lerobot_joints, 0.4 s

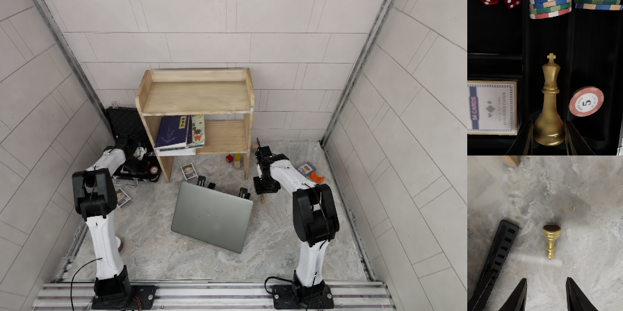R joints 16 110 84 -55 -1 8, 380 -200 84, 14 4 -99, 15 -99 -1, 39. L joints 11 133 108 -44 6 13, 525 374 41, 33 -4 -94, -9 -100 1, 30. Camera -120 -64 909, 65 -1 -76, 0 -100 0
{"right_j1.pos": 16.1, "right_j2.pos": 109.7, "right_j3.pos": 84.2, "right_j4.pos": -55.3, "right_j5.pos": -0.6, "right_j6.pos": 7.5, "right_grip.pos": 42, "left_j1.pos": 10.7, "left_j2.pos": 133.4, "left_j3.pos": 107.7, "left_j4.pos": -44.4, "left_j5.pos": 5.7, "left_j6.pos": 12.9, "left_grip.pos": 33}

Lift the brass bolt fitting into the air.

{"right_j1.pos": 16.4, "right_j2.pos": 109.6, "right_j3.pos": 82.4, "right_j4.pos": -54.9, "right_j5.pos": 0.1, "right_j6.pos": 8.9, "right_grip.pos": 43, "left_j1.pos": 10.6, "left_j2.pos": 133.0, "left_j3.pos": 106.6, "left_j4.pos": -42.2, "left_j5.pos": 5.6, "left_j6.pos": 13.3, "left_grip.pos": 26}
